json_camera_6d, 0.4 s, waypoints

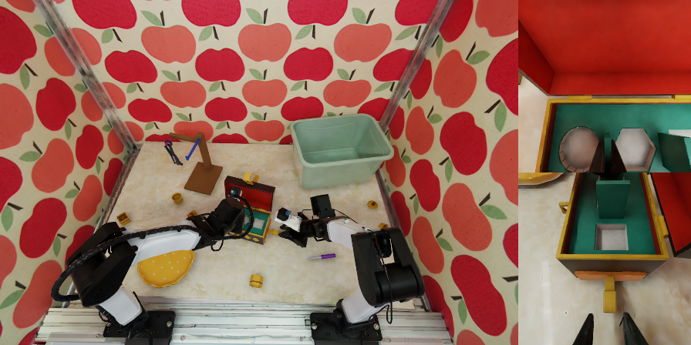R 83 211 884, -73 24 64, 27 -75 60, 28. L -83 150 894, 22 -10 97, 96 23 -19, 5. Camera 885, -1 -61 -79
{"right": {"position": [0.083, 0.211, 0.884], "rotation": [-0.627, -0.610, -0.485, 0.273, -0.754, 0.597], "gripper": 0.028}, "left": {"position": [-0.083, 0.150, 0.894], "rotation": [0.202, -0.969, -0.144, 0.955, 0.227, -0.189], "gripper": 0.005}}

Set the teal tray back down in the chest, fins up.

{"right": {"position": [0.083, 0.211, 0.884], "rotation": [-0.627, -0.611, -0.484, 0.273, -0.754, 0.598], "gripper": 0.028}, "left": {"position": [-0.085, 0.161, 0.903], "rotation": [0.190, -0.970, -0.153, 0.957, 0.218, -0.191], "gripper": 0.000}}
